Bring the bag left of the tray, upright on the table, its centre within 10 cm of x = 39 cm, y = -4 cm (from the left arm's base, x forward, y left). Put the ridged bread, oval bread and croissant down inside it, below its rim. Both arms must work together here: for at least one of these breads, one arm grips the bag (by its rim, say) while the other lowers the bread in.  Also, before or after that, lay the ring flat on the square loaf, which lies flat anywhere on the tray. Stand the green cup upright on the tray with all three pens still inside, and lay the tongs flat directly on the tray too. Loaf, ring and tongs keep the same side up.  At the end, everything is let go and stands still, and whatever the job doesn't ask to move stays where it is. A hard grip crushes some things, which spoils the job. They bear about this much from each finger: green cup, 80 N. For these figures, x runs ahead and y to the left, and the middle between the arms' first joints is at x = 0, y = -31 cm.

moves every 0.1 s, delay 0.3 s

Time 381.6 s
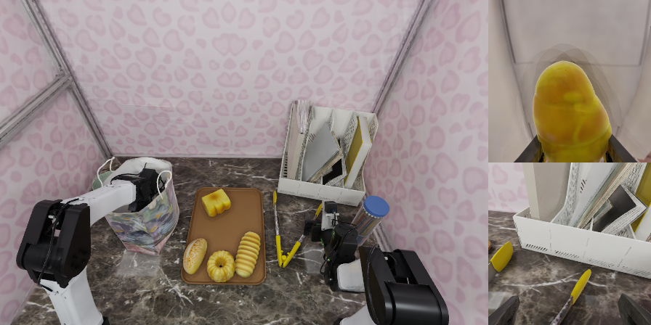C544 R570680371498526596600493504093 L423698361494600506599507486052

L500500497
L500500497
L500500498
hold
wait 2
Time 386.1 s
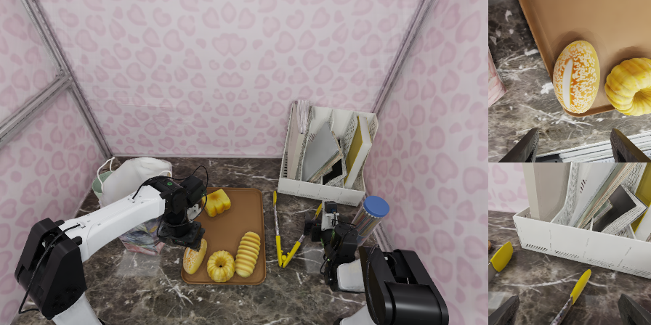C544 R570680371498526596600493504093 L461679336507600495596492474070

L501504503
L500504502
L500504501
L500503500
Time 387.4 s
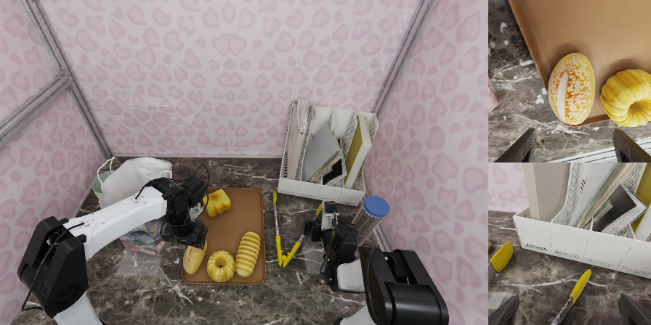C544 R570680371498526596600493504093 L462683338509599496597490476078

L512515512508505493500
L511512511507504494500
L509512508505503496500
L508508506503503497500
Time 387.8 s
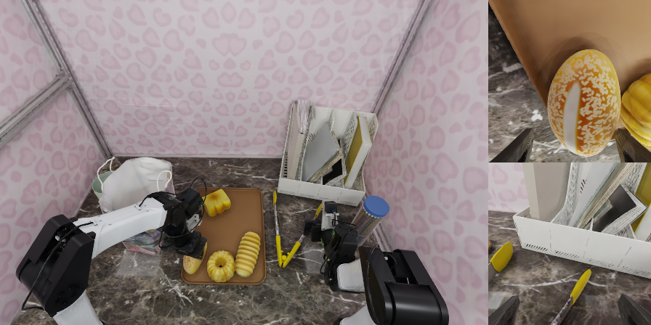C544 R570680371498526596600493504093 L461694336513599495595487473081

L507503505502503498500
L506499504502503498500
L505498502502503498500
L504498502502503498500
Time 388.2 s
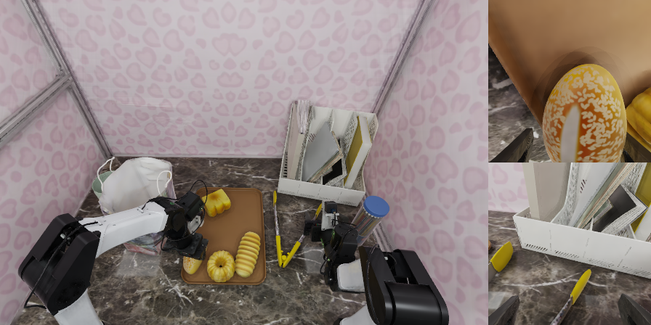C544 R570680371498526596600493504093 L462698337515599498595485472081

L504498501501503499500
L503498501
L502498500
L501498501
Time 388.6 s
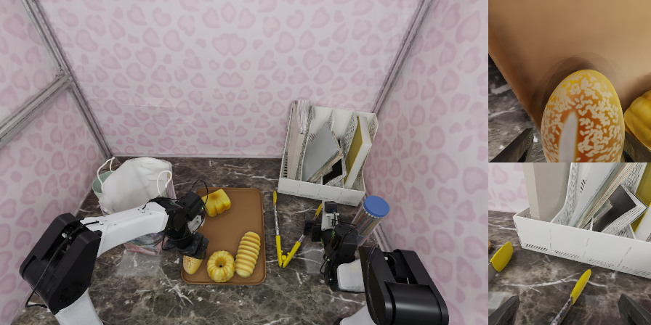C544 R570680371498526596600493504093 L463698338516599499595485471081

L501498501
L501498501
L501498501
L502498502
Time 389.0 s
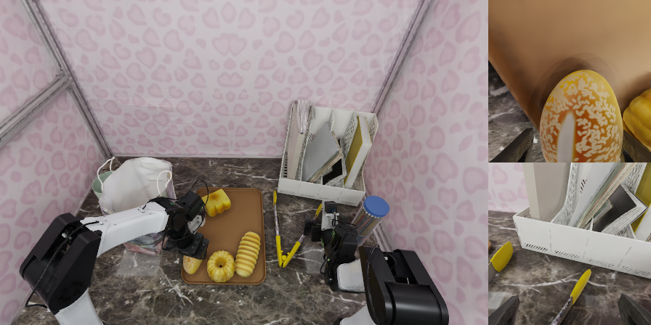C544 R570680371498526596600493504093 L463698338516599499594484470081

L502499502
L501499501
hold
hold
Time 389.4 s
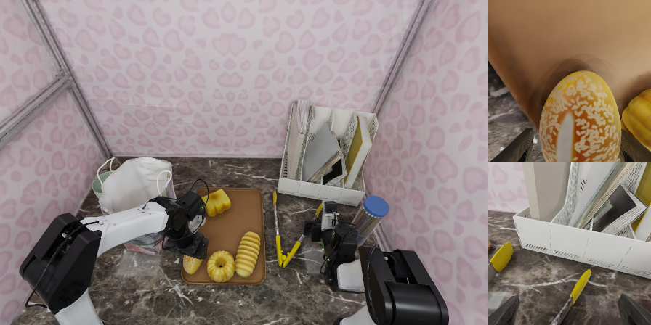C544 R570680371498526596600493504093 L463697338516599499594484469081

hold
L500501499500499500460
L500501499500499500460
L500501499500499500460
L499501499500499500460
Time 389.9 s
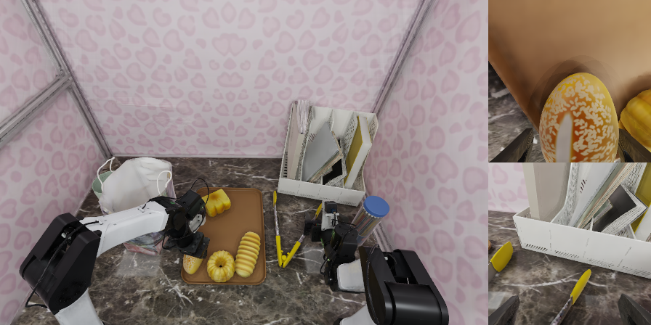C544 R570680371498526596600493504093 L463697339517599499594484469071

L498501499500499500460
L498501499500499500460
L497485499
L495469498
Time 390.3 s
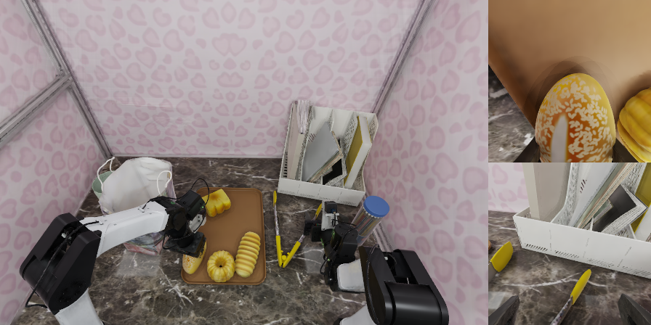C544 R570680371498526596600493504093 L464697339517599499594484469053

L495448498502500501490
L495431499505501501490
L493420494509502503490
L490419487510502505490
L485421481511503506490
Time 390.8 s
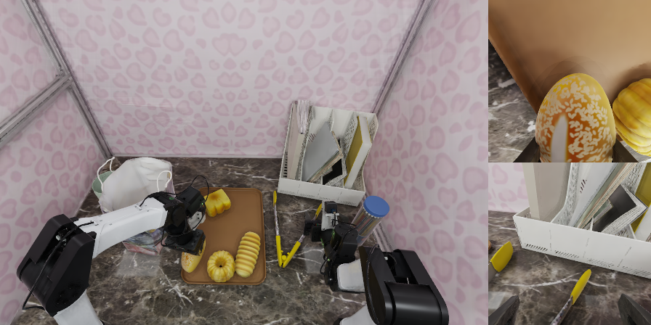C544 R570680371498526596600493504093 L463693338516599498594484469053

L480421481513503507490
L473422484515502507490
L470422486517502507490
L462425493518498507490
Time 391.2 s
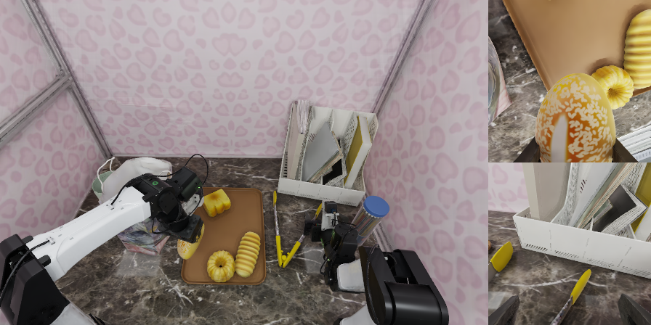C544 R570680371498526596600493504093 L464665338516598511593489464053

L456427498519495507490
L446438511517490507490
L438448522515485507490
L432466534511482509490
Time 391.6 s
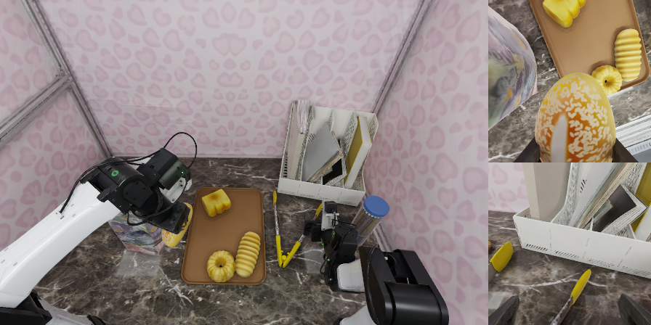C544 R570680371498526596600493504093 L459644336515595526592496462053

L435480541507482510490
L447495540503486510490
L456501538502489509490
L473499523502495506490
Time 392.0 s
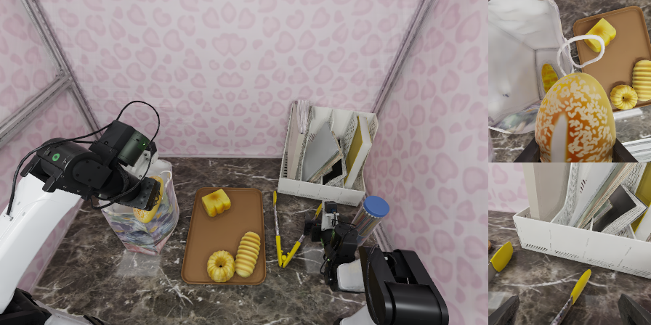C544 R570680371498526596600493504093 L443625343507590544597504477053

L485492513505498503490
L494489507506501502490
L495489506506501502490
L495489506506500501490
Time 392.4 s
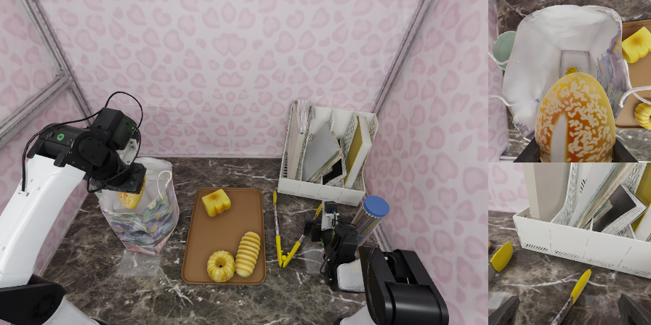C544 R570680371498526596600493504093 L429627355493590542599511492053

L495489506506500501490
L496490505505500501490
L496492503504500501490
L498494501
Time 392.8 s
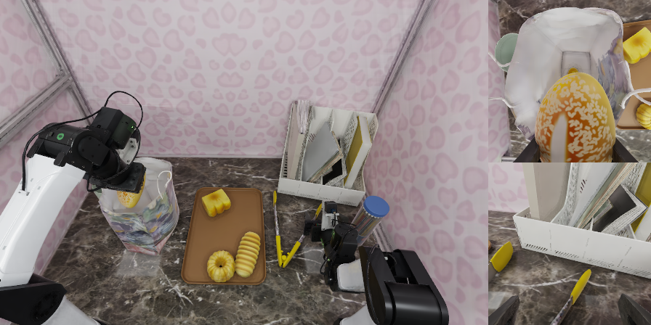C544 R570680371498526596600493504093 L428627355493590543599512491053

L499497499
L499498499
L500498498
L500499499
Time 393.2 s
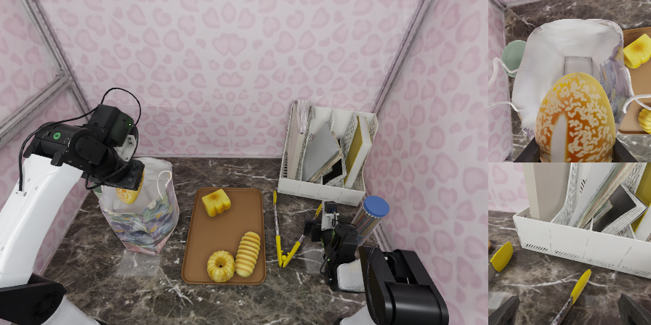C544 R570680371498526596600493504093 L427625357492588546599514492053

hold
hold
hold
L498515502496500500490
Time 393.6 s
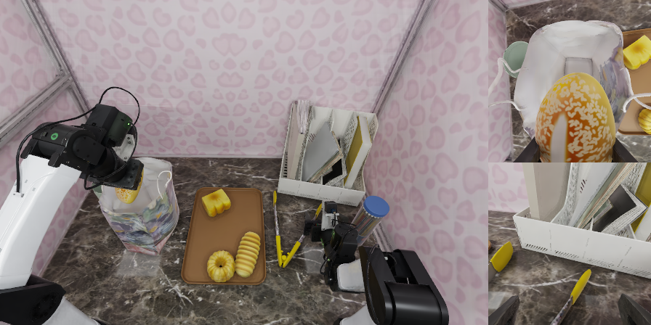C544 R570680371498526596600493504093 L427624357492588547599514492053

L495529505492499501490
L494546508488499502490
L495556510486500502490
L496561513485502501490
L497563515484502500490
L500564516484503498490
L503566515485503496490
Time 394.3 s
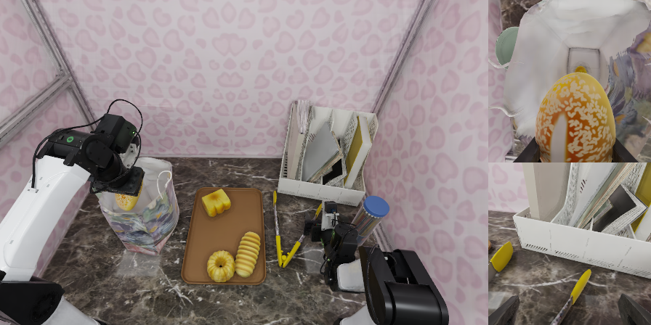C544 R570680371498526596600493504093 L424636357488592538598516493053

L508566511488504493490
L512565508490504490490
L518564505493504487490
L522563505496505484490
